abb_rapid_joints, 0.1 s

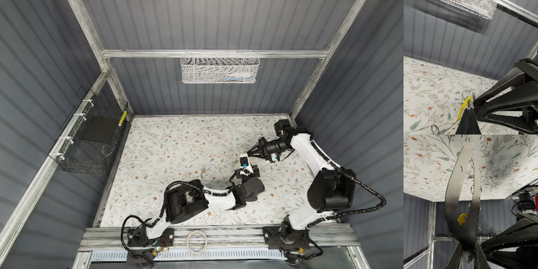R joints 2 96 80 -67 -53 100, 317 -159 194, 5 80 -59, -100 8 3, 13. L joints -74 122 75 48 -69 -18, 294 -134 199, 100 -8 0, -7 -94 32, 2. Camera -104 78 900, 61 -1 -79, -2 -100 0
T_ROB_R: MoveAbsJ [1.5,96.0,79.9,-66.9,-53.2,100.4], vmax, fine, tool0;
T_ROB_R: g_MoveTo 13.3;
T_ROB_L: MoveAbsJ [-73.7,122.0,74.5,48.4,-69.3,-17.9], vmax, fine, tool0;
T_ROB_L: g_MoveTo 1.5;

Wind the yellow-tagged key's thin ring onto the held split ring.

T_ROB_R: g_MoveTo 13.9;
T_ROB_L: MoveAbsJ [-73.9,124.6,75.2,46.5,-69.9,-17.5], vmax, fine, tool0;
T_ROB_L: g_MoveTo 0.0;
